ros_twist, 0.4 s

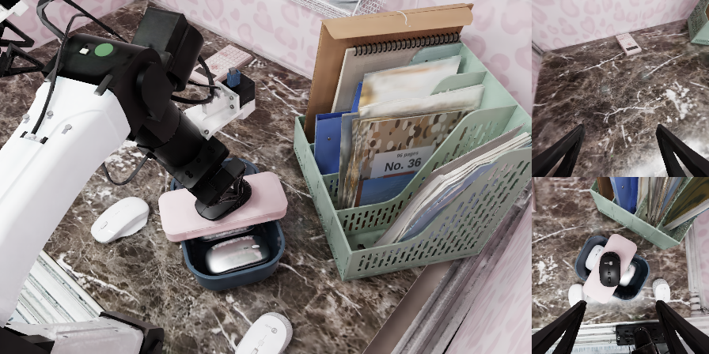R 230 -252 233, 44 -2 -90, -10 -99 -2, 88. L 273 306 154, 75 -27 -61, -35 -94 -1, 89. Camera -39 -567 691, 51 41 -75, 64 -77 1

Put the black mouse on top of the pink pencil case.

right_twist: {linear: {x: 0.000, y: 0.000, z: -0.003}, angular: {x: 0.00, y: 0.01, z: -0.01}}
right_gripper: {position: 0.089}
left_twist: {linear: {x: 0.000, y: 0.000, z: 0.000}, angular: {x: 0.00, y: 0.00, z: 0.00}}
left_gripper: {position: 0.089}
